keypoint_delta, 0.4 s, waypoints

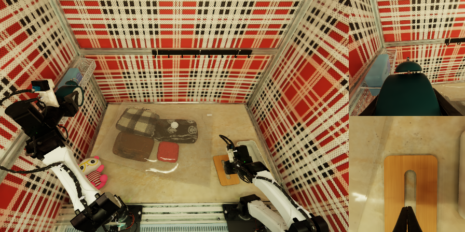R 311 842 324, -8 91 41, 99 3 13, 0. L -408 411 440, 2 4 100, 100 2 -2, 58. Camera 912, 1 78 63, 100 -1 0

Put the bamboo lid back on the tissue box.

R501505501507505492508504492 L484493501490505499511501499
